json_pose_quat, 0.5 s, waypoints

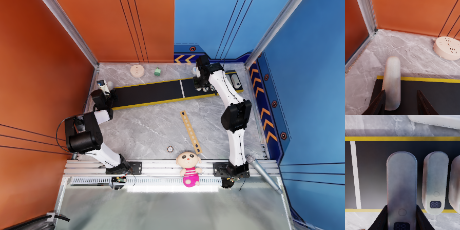R 508 -129 96, 29 6 -96, 19 -98 0, 34. L 465 438 82, 89 16 -43, 20 -98 5, 44. Camera 5 33 853, 36 0 -93, 2 -100 0
{"right": {"position": [0.508, -0.129, 0.096], "rotation": [0.015, -0.984, -0.093, -0.148], "gripper": 0.034}, "left": {"position": [0.465, 0.438, 0.082], "rotation": [0.034, -0.840, -0.100, -0.533], "gripper": 0.044}}

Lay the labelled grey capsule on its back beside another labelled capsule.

{"right": {"position": [0.509, -0.131, 0.107], "rotation": [0.017, -0.983, -0.090, -0.160], "gripper": 0.015}, "left": {"position": [0.471, 0.453, 0.095], "rotation": [0.067, -0.821, -0.105, -0.557]}}
